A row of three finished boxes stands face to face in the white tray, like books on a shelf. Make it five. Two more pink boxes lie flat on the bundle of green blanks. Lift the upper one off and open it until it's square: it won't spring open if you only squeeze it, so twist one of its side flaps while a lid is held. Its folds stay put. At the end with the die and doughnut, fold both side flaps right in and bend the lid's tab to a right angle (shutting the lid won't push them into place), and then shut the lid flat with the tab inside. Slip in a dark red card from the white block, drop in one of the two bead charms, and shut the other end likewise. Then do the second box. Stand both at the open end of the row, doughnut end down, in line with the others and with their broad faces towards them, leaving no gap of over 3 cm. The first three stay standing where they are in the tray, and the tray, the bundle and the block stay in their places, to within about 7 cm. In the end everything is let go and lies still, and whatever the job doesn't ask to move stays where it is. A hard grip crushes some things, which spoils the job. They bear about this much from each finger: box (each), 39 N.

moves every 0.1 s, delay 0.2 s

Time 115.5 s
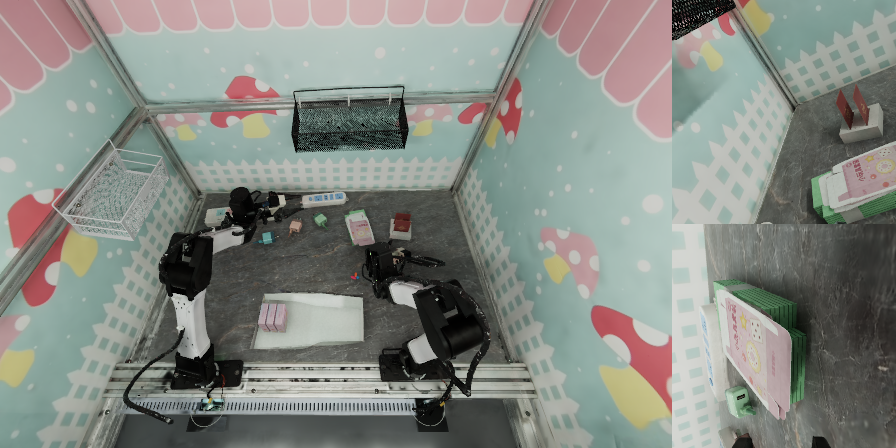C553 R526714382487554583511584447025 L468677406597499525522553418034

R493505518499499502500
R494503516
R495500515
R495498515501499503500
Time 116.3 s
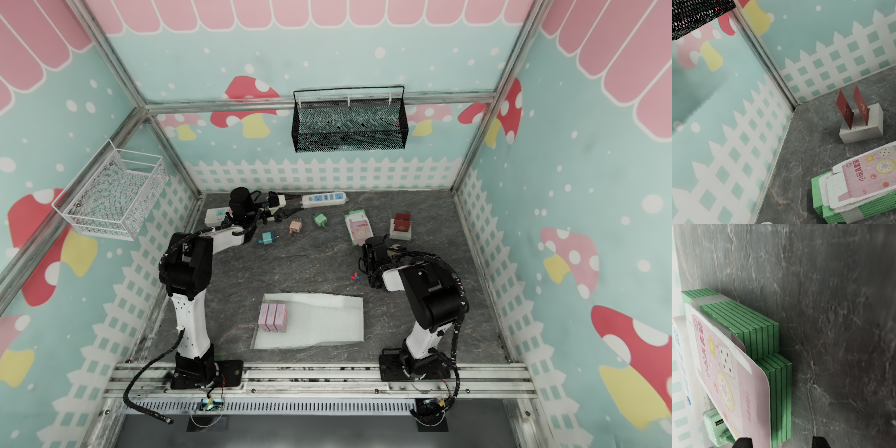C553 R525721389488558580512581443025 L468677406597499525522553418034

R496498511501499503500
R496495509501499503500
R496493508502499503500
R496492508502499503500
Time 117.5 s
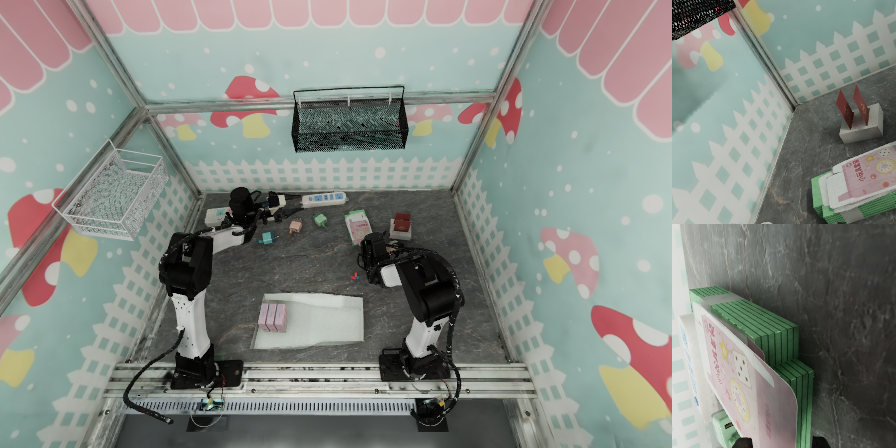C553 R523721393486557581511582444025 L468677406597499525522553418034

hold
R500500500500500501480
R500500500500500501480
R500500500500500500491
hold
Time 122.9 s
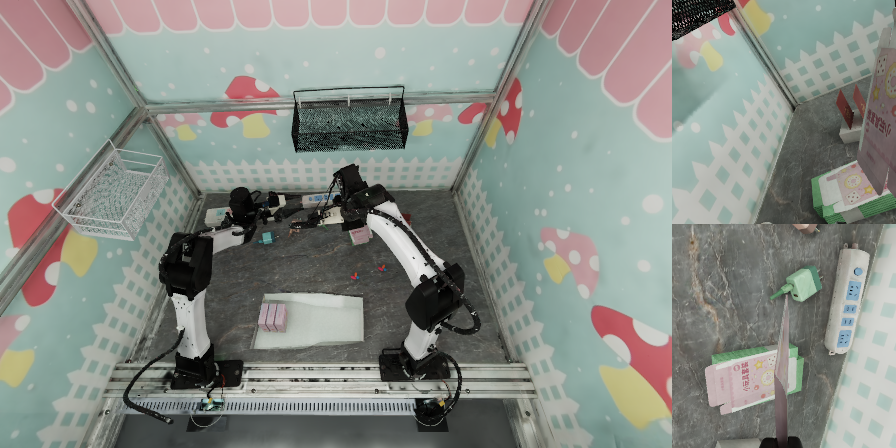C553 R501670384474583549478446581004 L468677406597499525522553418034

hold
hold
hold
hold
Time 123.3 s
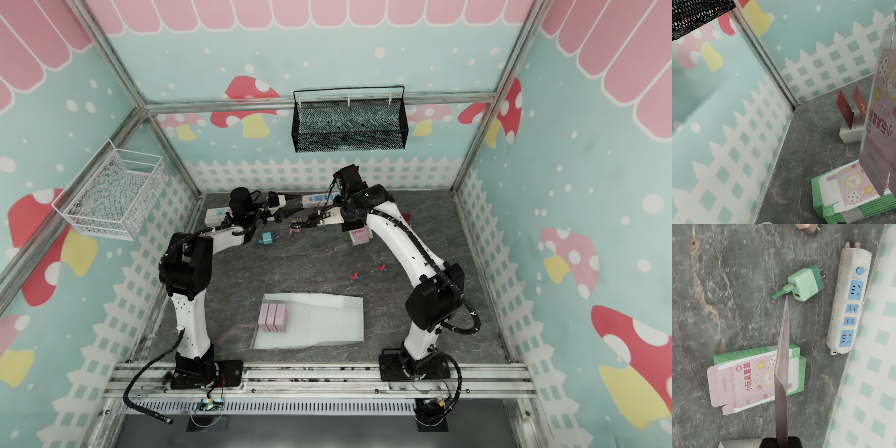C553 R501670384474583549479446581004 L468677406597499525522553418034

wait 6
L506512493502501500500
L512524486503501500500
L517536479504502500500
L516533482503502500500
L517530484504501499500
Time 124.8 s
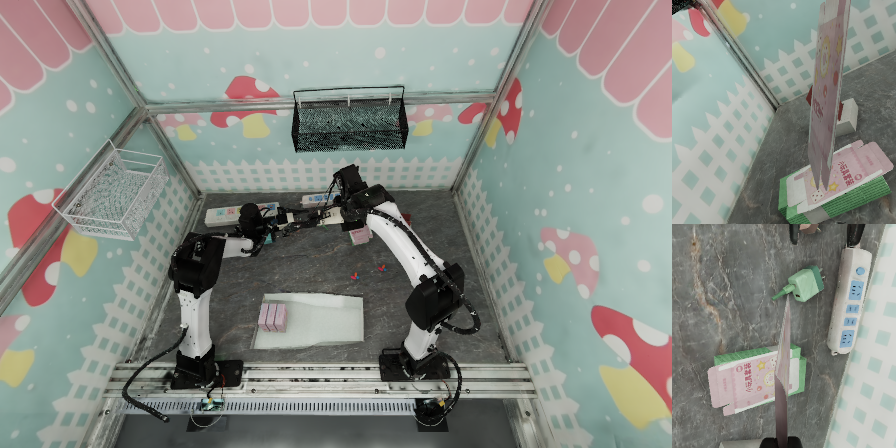C553 R500670384474583548479446582004 L476691397598498521518556419034

L516504501503499499500
L517501503
L514500504
L511499505
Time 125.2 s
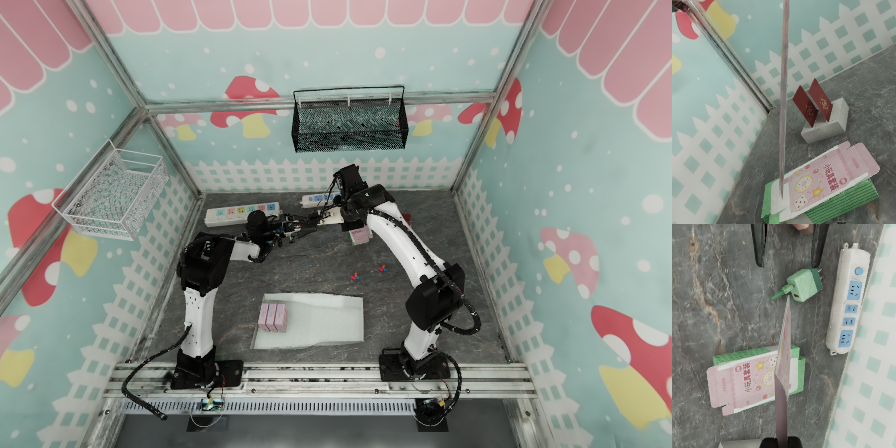C553 R500670384474583549479446581004 L480694396598497520518557420034

L510500505
L511501505
L513501505
L513501505
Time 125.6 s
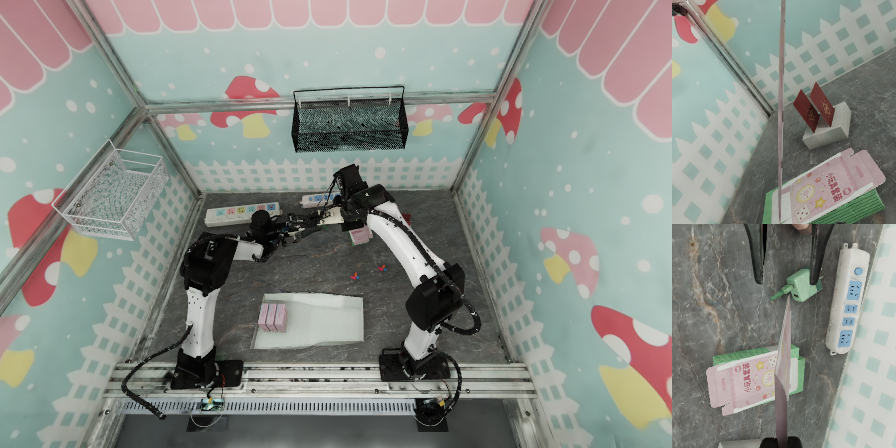C553 R500670384474583549479446581004 L483693396598496520518558421034

L512502505
L508503505499498500480
L506504504499498501480
L504504504499499501488
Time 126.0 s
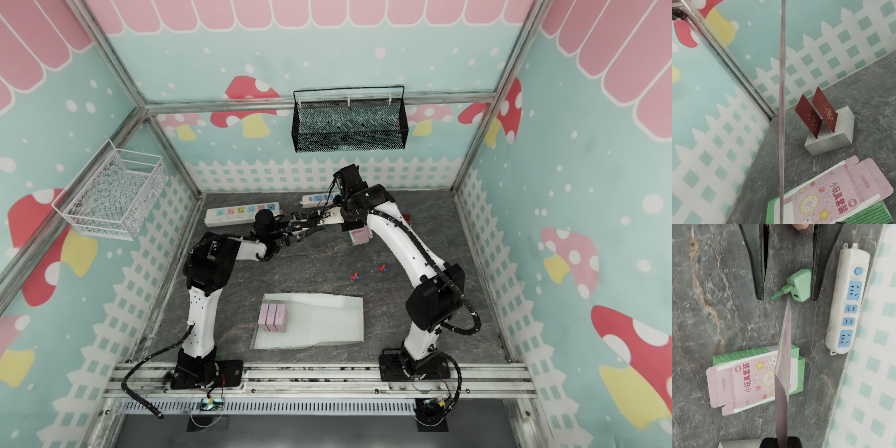C553 R500670384474583549479446581004 L486693397598496520518559421030

L504504503
L504502503
L504503502
L503503502
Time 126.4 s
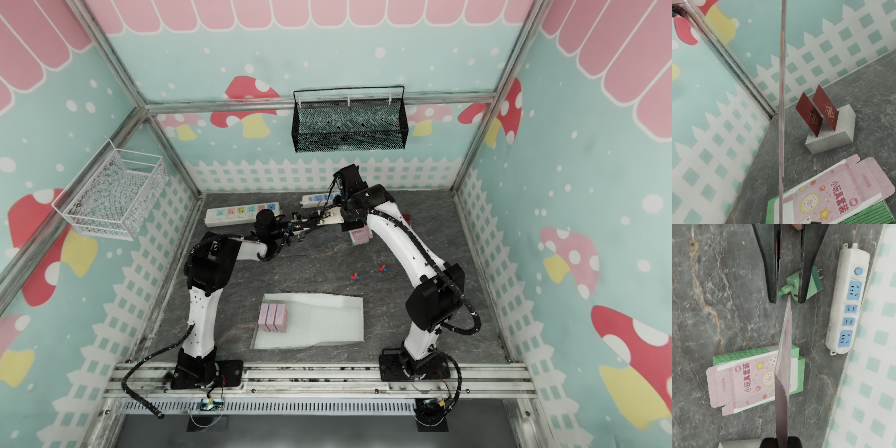C553 R500670384474583549479446581004 L486693397598496520518559421014

L502502501
hold
hold
hold
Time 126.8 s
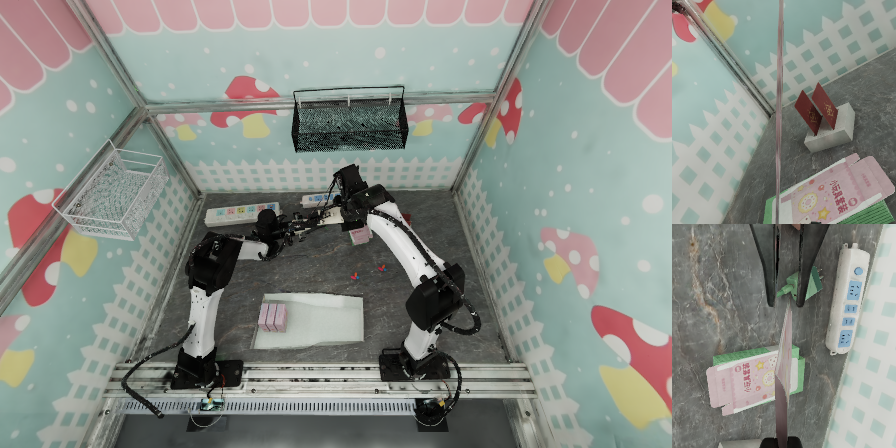C553 R500670384474583549479446581004 L487694397598497520518558421014

hold
hold
L500500500500500499491
L500500500500500499491
hold
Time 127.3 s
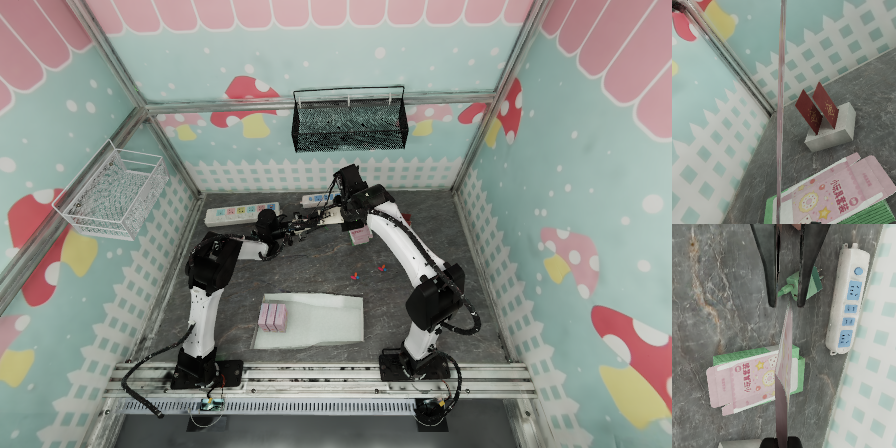C553 R500670384474583549479446581004 L487694398598497521518558421011

hold
hold
hold
R501501498498506504500
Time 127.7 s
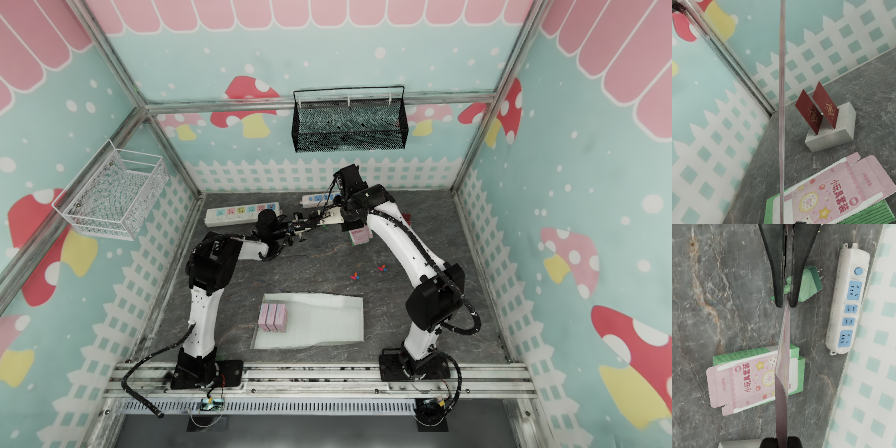C553 R500670384474583549479446581004 L487694398598497521519559421002

R501503496496512509500
R502504494494518512500
R501503494493521515500 L500498499
R500502495493523516500 L500498500
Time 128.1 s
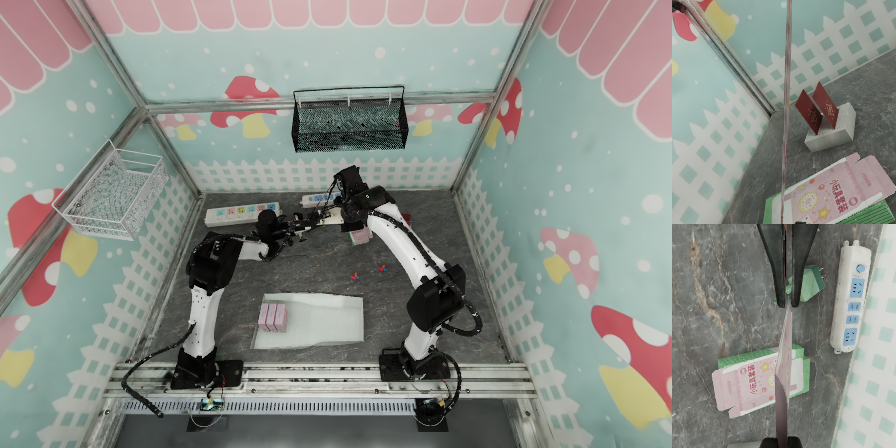C553 R501671383473583548488447584004 L487694398598497521519558421002

R499503495493524517500
R499503496492524517500
R498502496492525516500
R497502496492525516500
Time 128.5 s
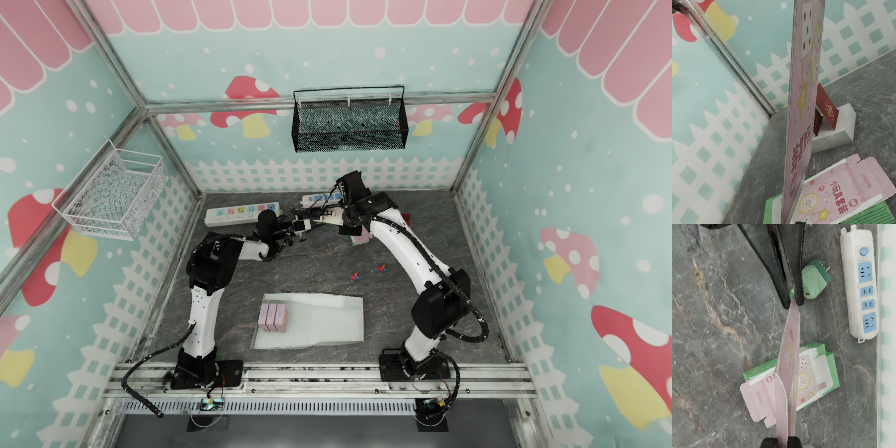C553 R501672381471582549510452587004 L487694398598496521519558421002

R497502495493525516500
R497502495493525516500
R497502496493525516500
R497501497493525516500
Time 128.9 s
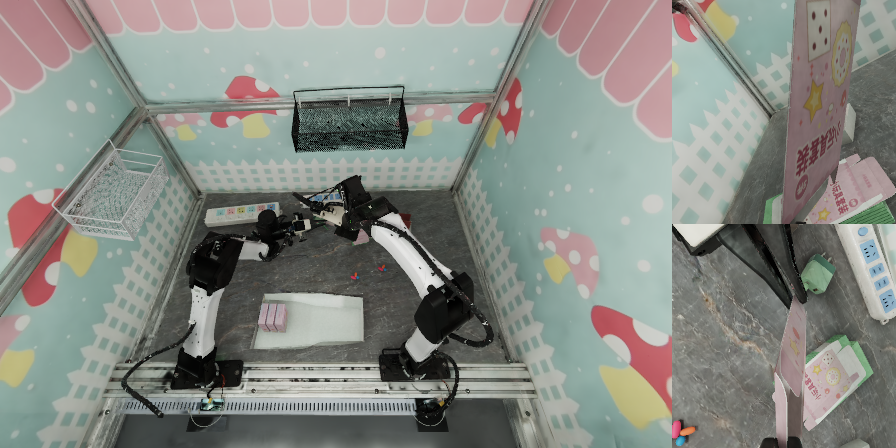C553 R500673379470582549536462585004 L487694398598496521519558421001

R496501497493526516500
R496500497493526516500
R495500498493526516500
R496500498494526516500
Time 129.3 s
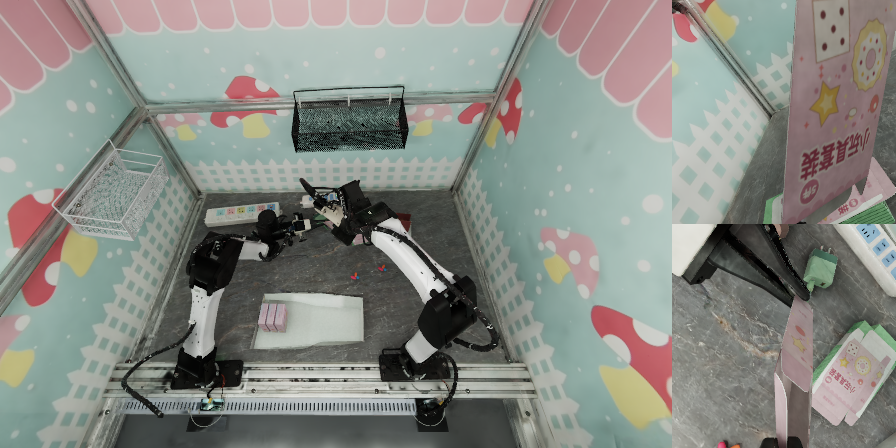C553 R499674377468581550558475577004 L487694398598496521519558421001

R495500498494526516500
R494499498494525516500
R494499499493525516500
R494499499493525516500
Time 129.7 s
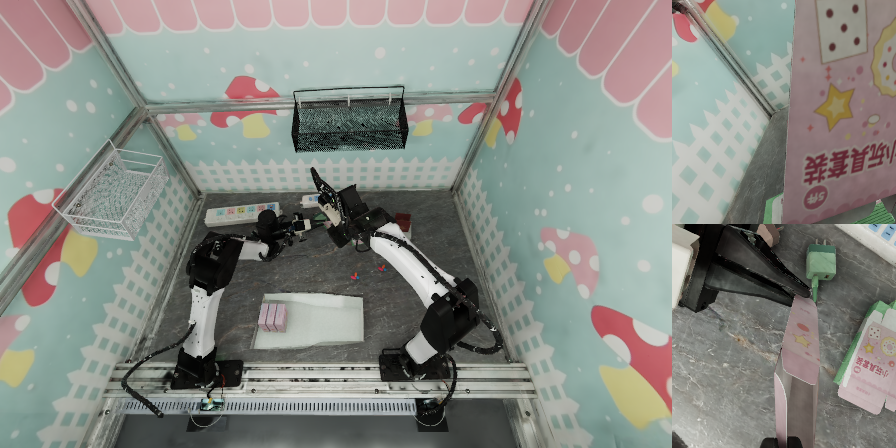C553 R497675375468580551577491563004 L487694398598496521519558421001

R494498500493526516500
R494499500493526516500
R494498500493526516500
R496499501495519512500
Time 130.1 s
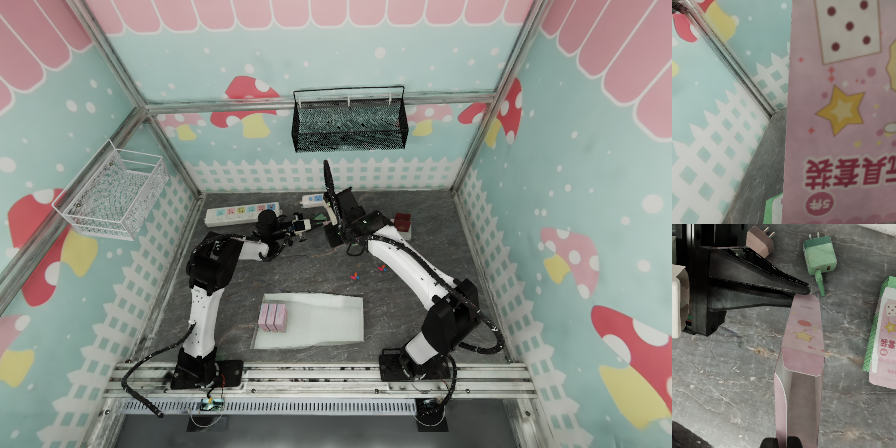C553 R494675374468579552589507545004 L487694398598496521519558421001

R499499502498513507500
R501499503500508503500
R501499503501506501500
R502499503501504501500
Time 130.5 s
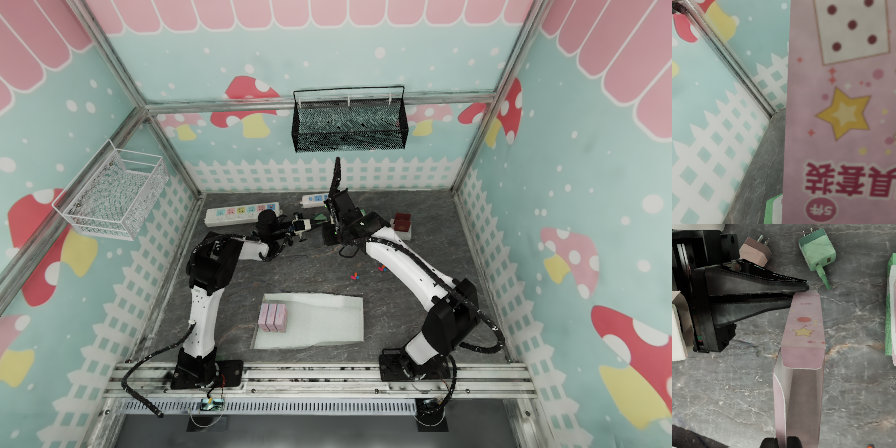C553 R493675373467578553594519530004 L487694398598496521519558421001

R502499503501504500500
R502499503501503500500
R502499503
R502499503
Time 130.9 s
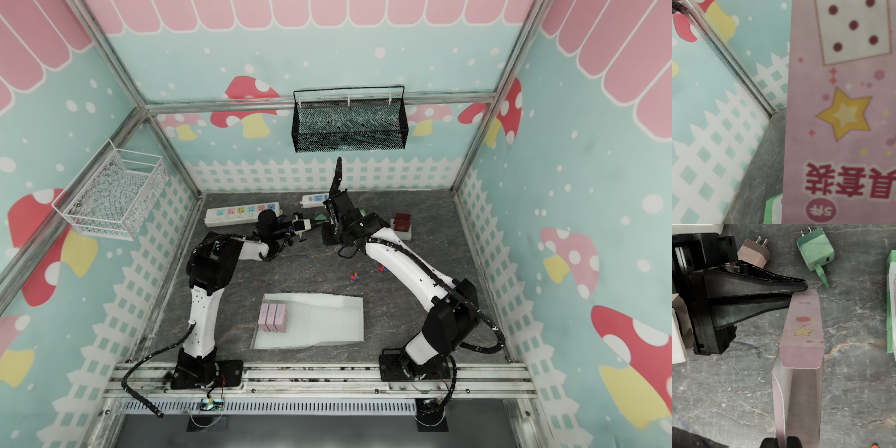C553 R493675373468578554594520527004 L487694398598496521519558421001

R502499503
R501499503
R501499502
R500499502
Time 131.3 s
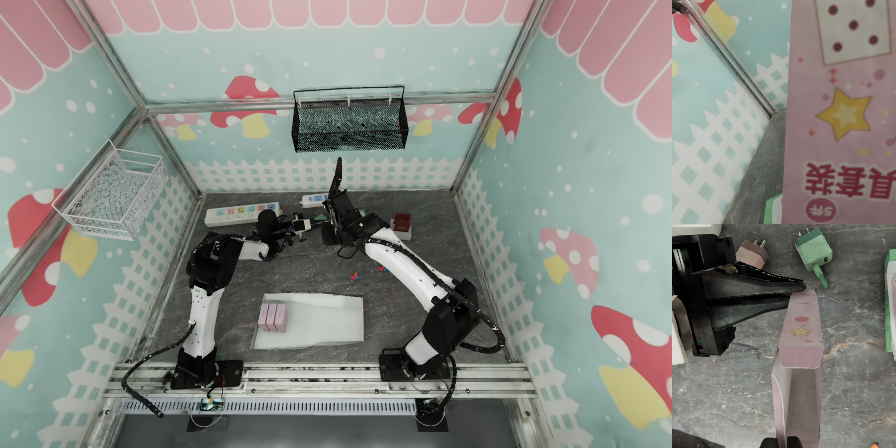C553 R493675373469578554594520526004 L487694398598496521519558421001

R500499502
R500499502
hold
hold
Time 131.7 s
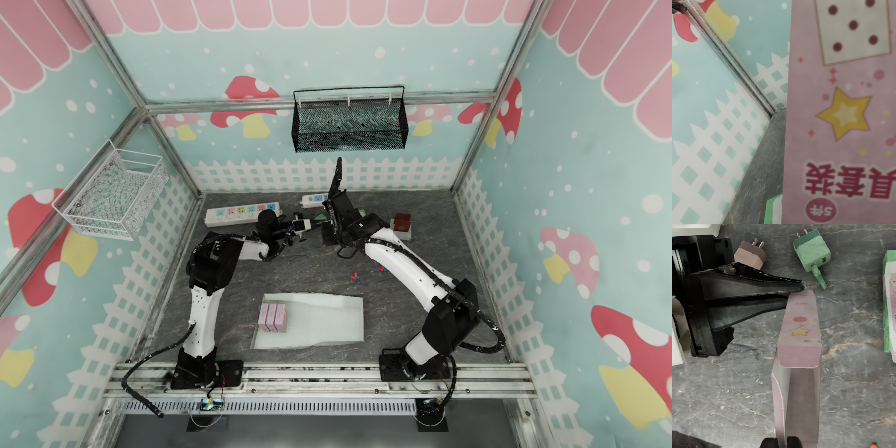C553 R493675373469578555595519526004 L487694398598496521519558421001

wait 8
L500500499500500500532
L500500499500500500532
L500499499500500500518
R499502497 L500500499
R499502497
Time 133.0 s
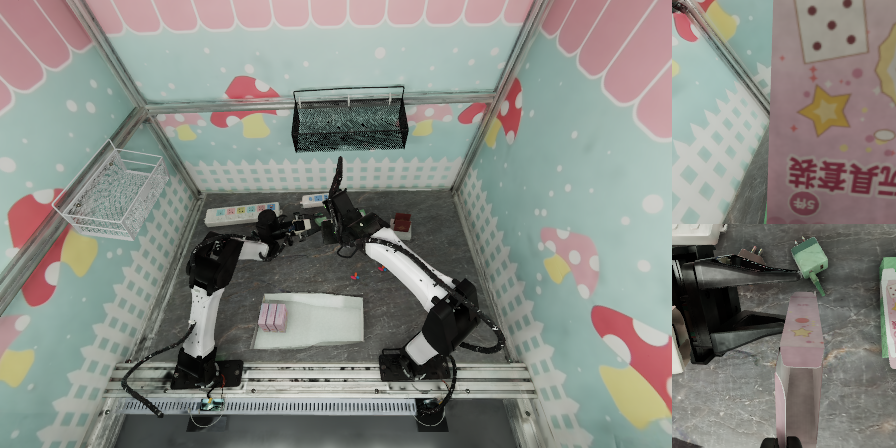C553 R493674374469577556595519525003 L487694398598496521519558421032

R499502497
R499502497 L490502498
R499502497 L480504497
R499502497 L473503489500501501540
R499502497 L469500484501502501540
R499501497 L478494484502502501540
R499501498 L489490480503504500521
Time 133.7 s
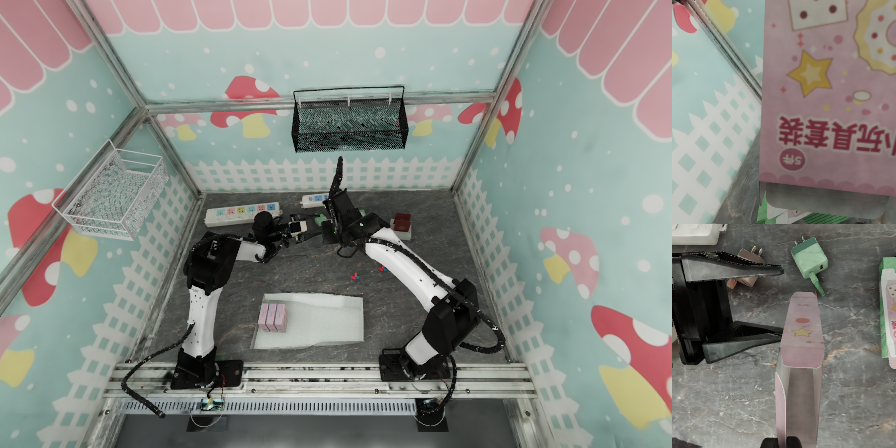C553 R493674374469577556595519525003 L482696397598498522519556420060

L495491479502504501512
L496495478501504501500
L497496481500503501500
L498498484500503501500
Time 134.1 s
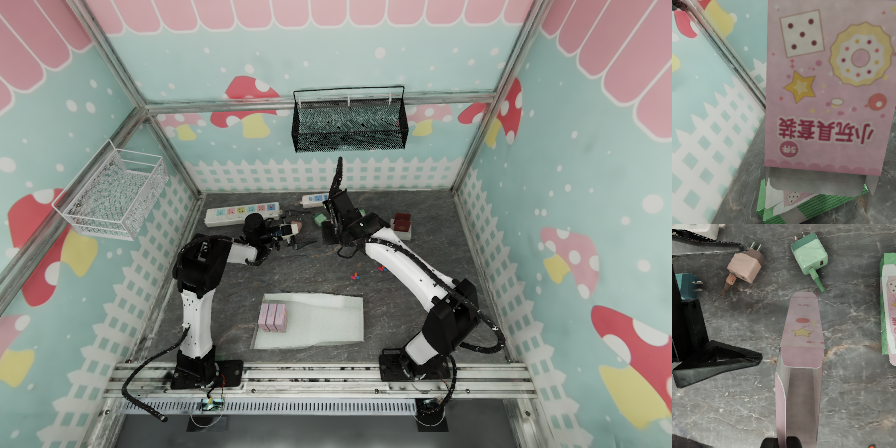C553 R493675374469577555595519525003 L477694392598498520518558420091

L498500486499503502500
L498501486499503502500
L498502487498503502500
L498503487498502502500
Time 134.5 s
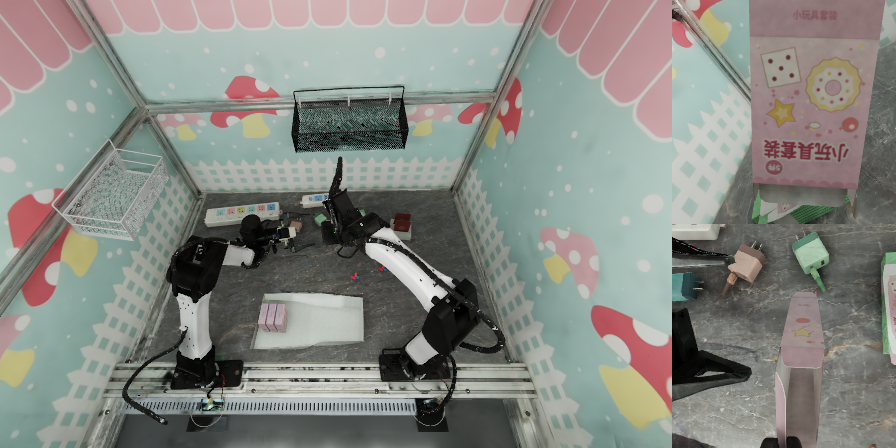C553 R493675374469578555595520526003 L476692388598498519516559421091

L499504489497502501500
L499505492497502501500
L500505494497502501500
L500505495
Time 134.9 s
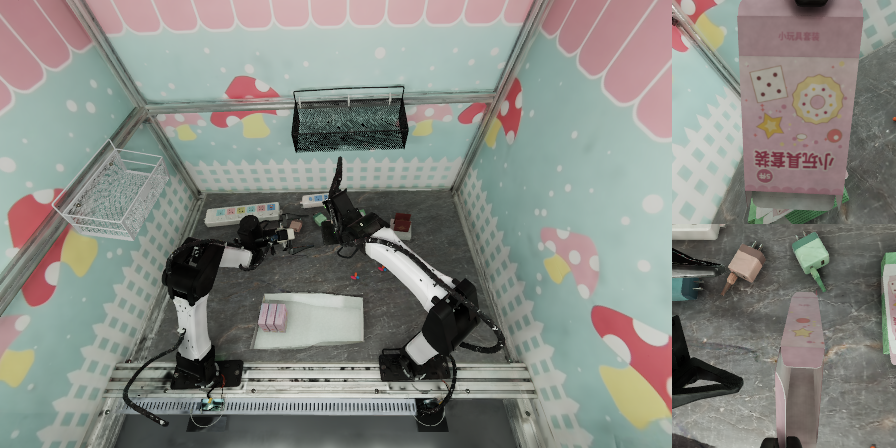C553 R493675374469578555595520526003 L476691386598499517515559421091

L500505495
L500505496
L500504496
L500503497
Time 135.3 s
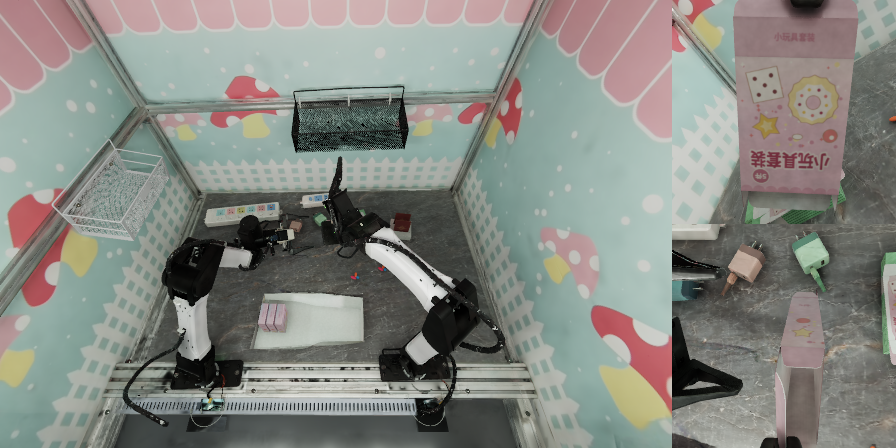C553 R493675374469578555595520526003 L476691385599500517514559420091

L500501498
hold
hold
hold
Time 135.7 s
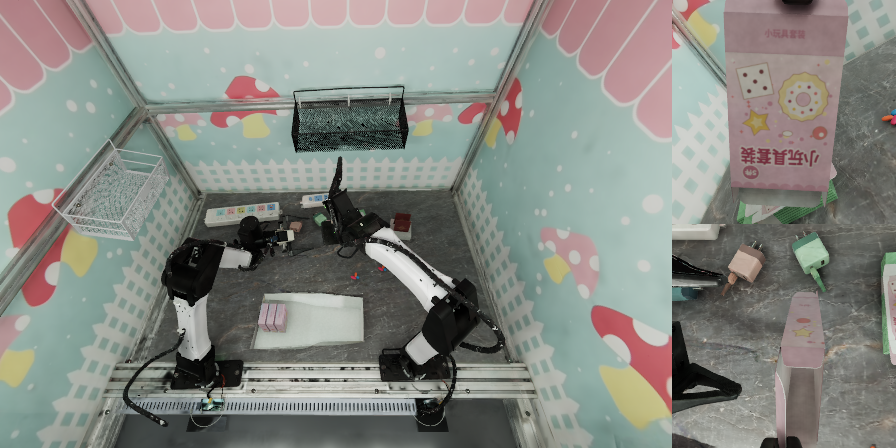C553 R493675374469578555595520526003 L475692384599500516513557419091

L513495500501502499500
L523491500502504498500
L529488501503504498500
L529490504502503498500
L523498507
L519505509
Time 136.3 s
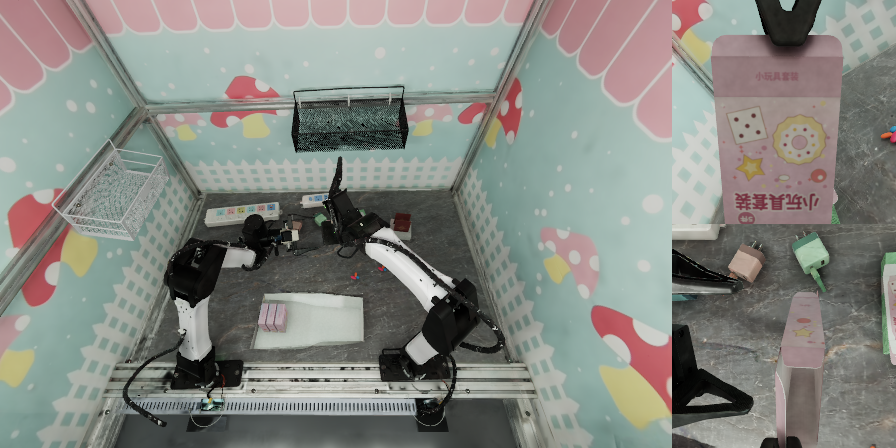C553 R493675374469578555595520526003 L483687382600498510509561421091

L515509511497498500500
L514511512496498501500
L513512512496497501500
L513511511496497501500
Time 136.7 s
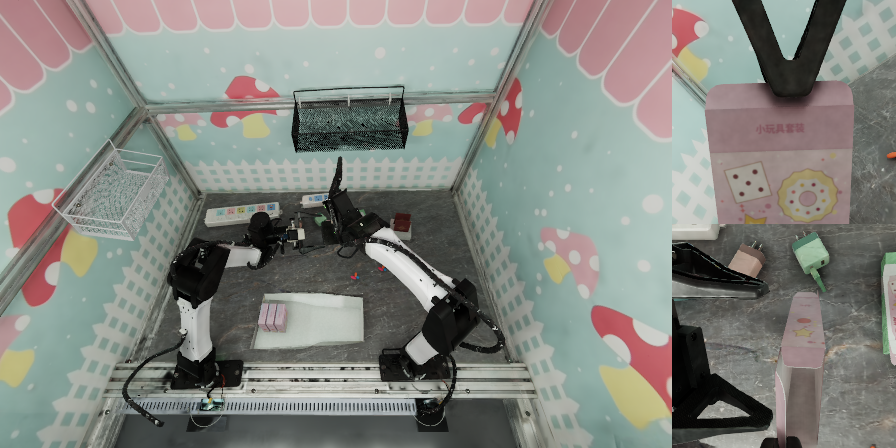C553 R493675374469578555595520526003 L487685382600497508508562422091

L513511510497497500500
L513512511497497500500
L511512511497497500500
L508511511497497500500
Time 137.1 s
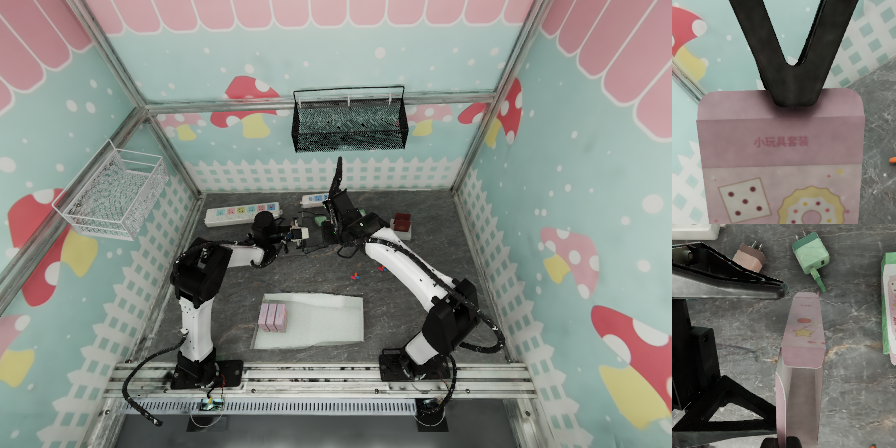C553 R493675374469578555595520526003 L490685382600497508508561421091

L506509510497498500500
L505509510497498500500
L505510509497498500500
L504511509497498501500
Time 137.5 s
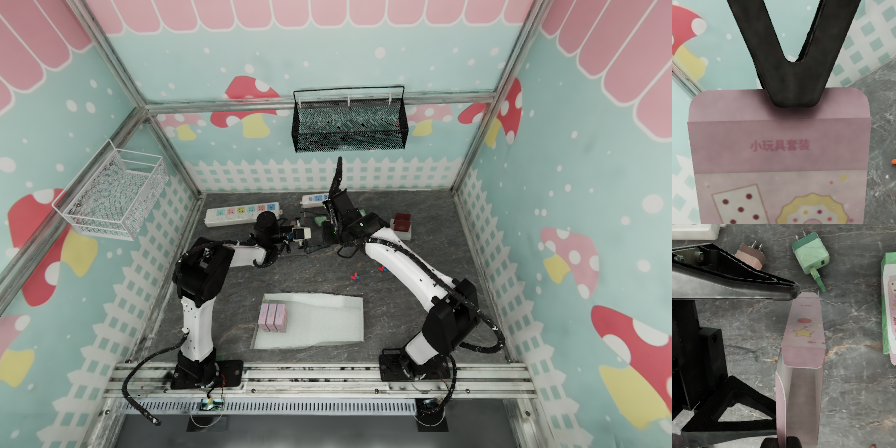C553 R493675374469578555595520526003 L491685383600497508508561422091

L503510507497498501500
L502504504
L502500502
hold
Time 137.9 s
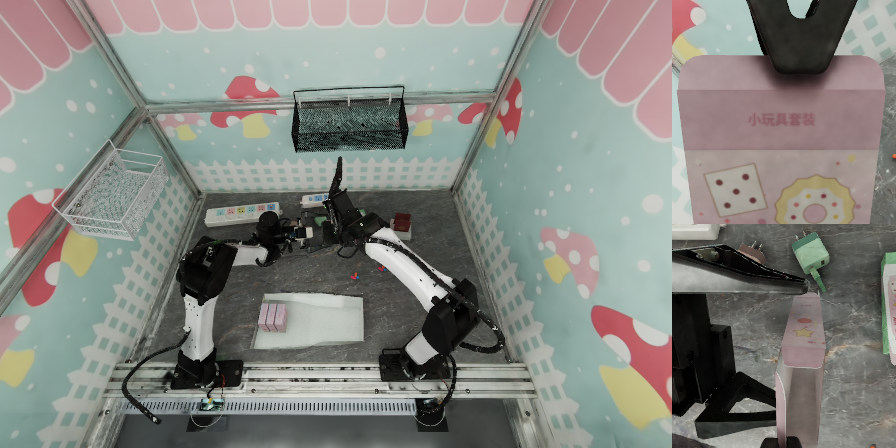C553 R493675374469578555595520526003 L491688384600498510509559420091

hold
hold
hold
L499501500500500500495
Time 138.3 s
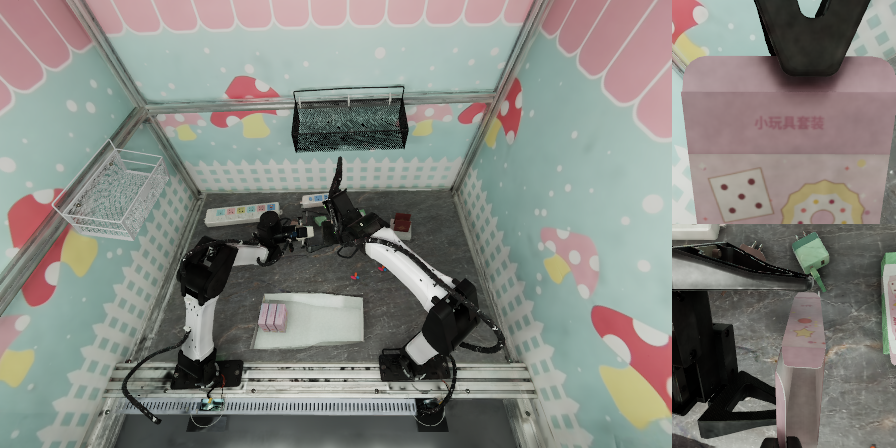C553 R493675374469578555595520526003 L492688385599498510509559420091

L499501500500500500495
L499501500501500500492
L499500500501500500492
L499500500501500500492
L499500500501500500492
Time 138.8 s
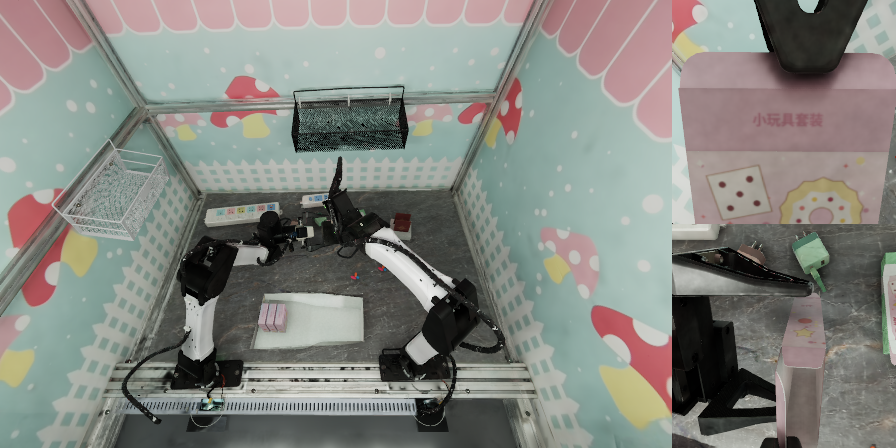C553 R493675374469578555595520526003 L492688385599498510509559420083

L499500500501500500492
L500500500501500500492
L499500500501500500492
L500500500501500500492
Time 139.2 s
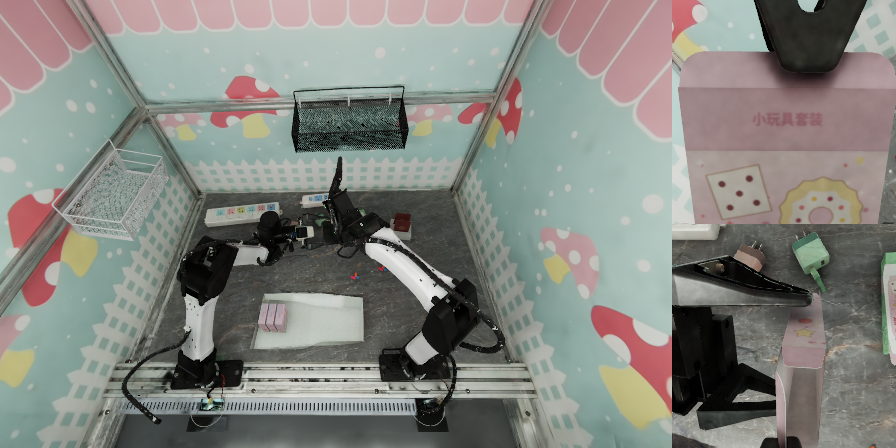C553 R493675374469578555595520526003 L492688385599498510509559420072

L499500500500500500492
L500500500500500500492
L500500500500500500492
L500500500500500500495
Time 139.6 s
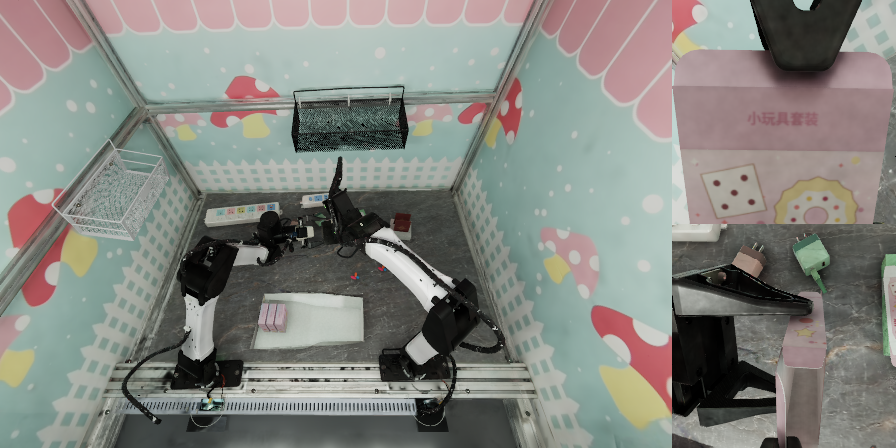C553 R493674374469577555595520526003 L492688385599498510509559420064

L500500500500500500506
hold
hold
hold
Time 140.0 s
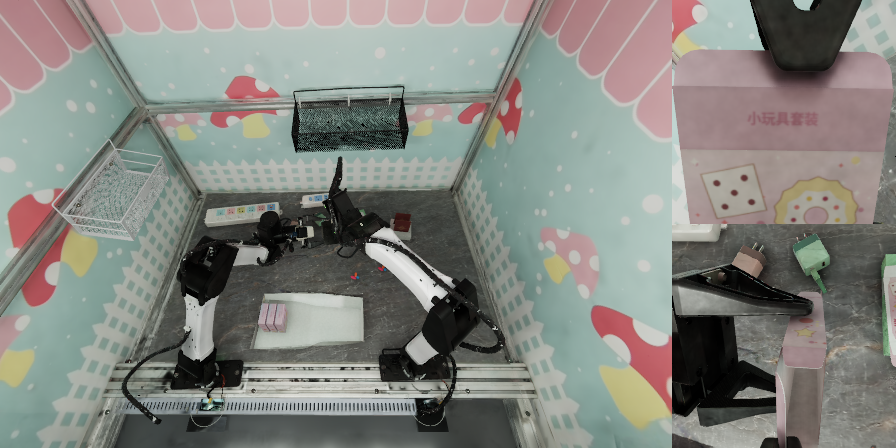C553 R493674374469577555595520526003 L492688385599498510509559420064

hold
R500500499500499501500
R499500499
R498500499499498503500
R497500498499497504500
R497500499499497504500
R497499498500496505500
R496499498500496505500
R496499498500496506500
R497499498500497505500
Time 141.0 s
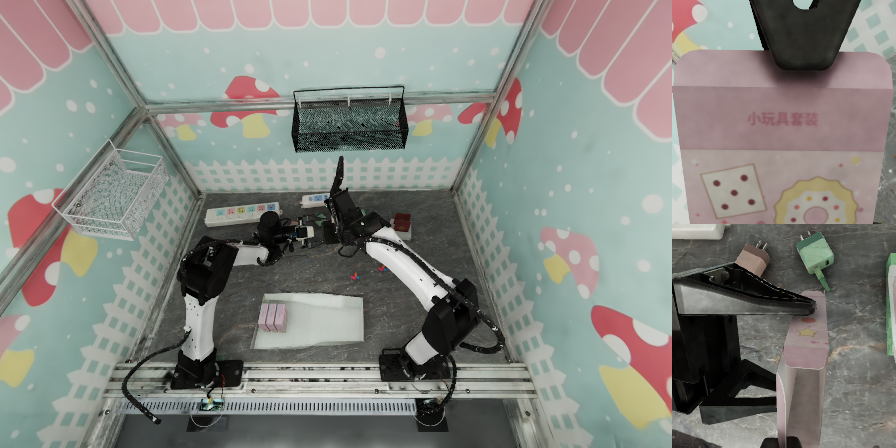C553 R493675374467577554594521527003 L492688385599498510509559420064

R497499498501498504500
R497499498500495508500
R495500499500491513500
R494500499499488516500
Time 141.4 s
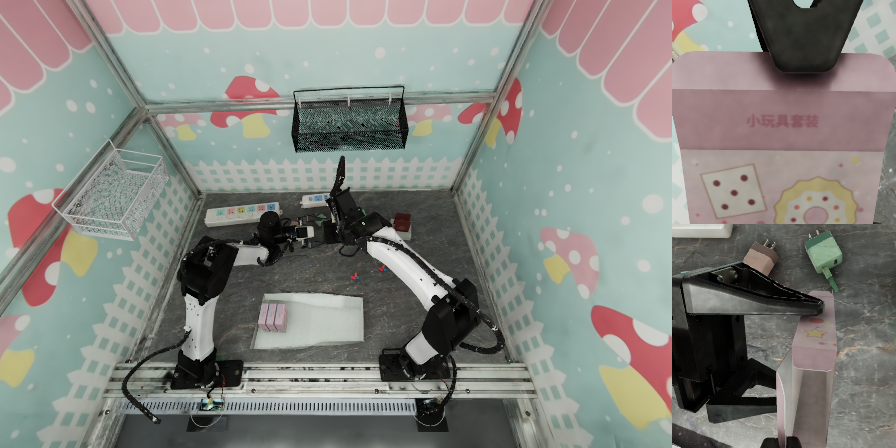C553 R492675374464577553593524529003 L492688385599498510509559420064

R493500499499487517500
R491500499499486518500 L500498499
R490501498499485518500 L500497499
R489501498498484518500 L500497499
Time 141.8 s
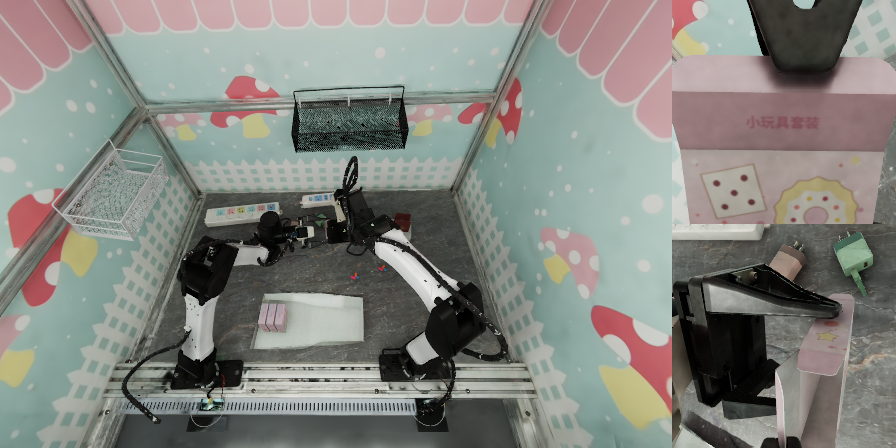C553 R492675374449571548585537536003 L492689385599499511510559420064

R490502499498485518500 L500497499
R490502499498484518500 L500497499
R489504500499484519500 L500498499
R490503500499487514500 L500498499
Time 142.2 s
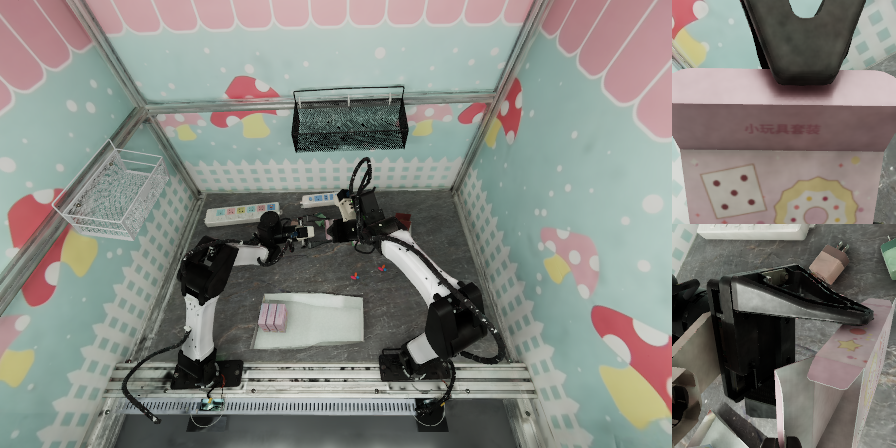C553 R491676374430561538571553546003 L492689385599499511510559420064

R491502499500491509500 L500498499
R494502499500495505500 L500498499
R496502499500497503500 L500498499
R497502499500497503521
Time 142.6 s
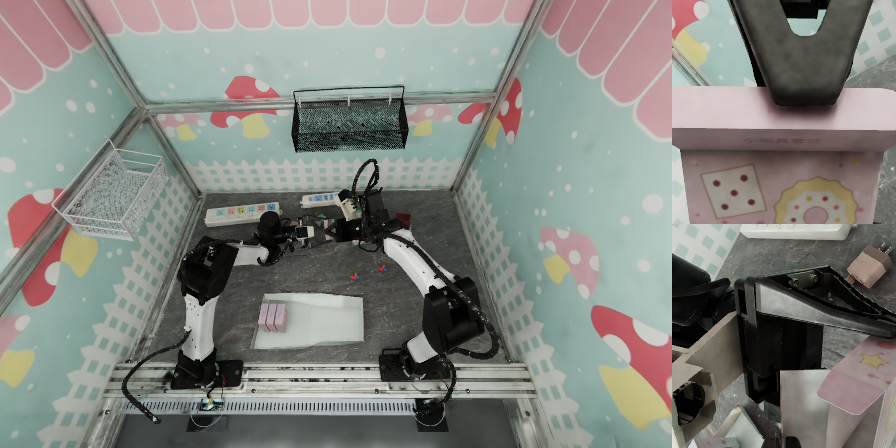C553 R489676375422553532561560551003 L492688385599498511510559420064

R497503499500498502521
R499504499499498501513
R500505499
R501504499
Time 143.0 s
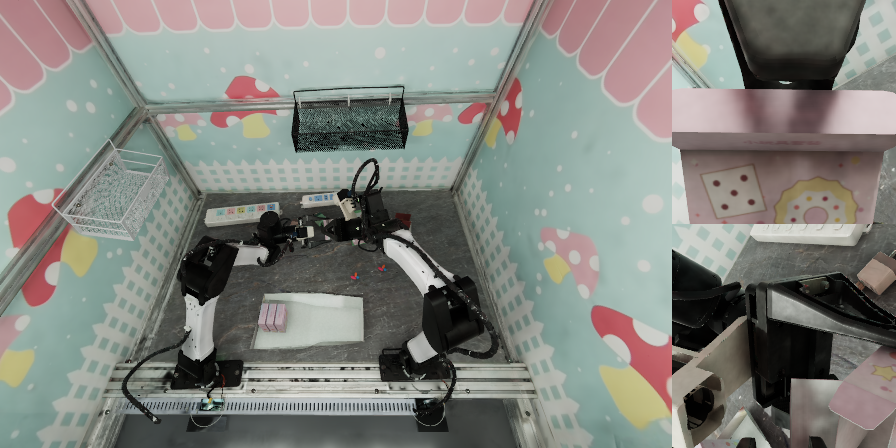C553 R488675375420551531559561553023 L492688385599498511510560420064

R501503499
R500501499
R500501498
R499500498
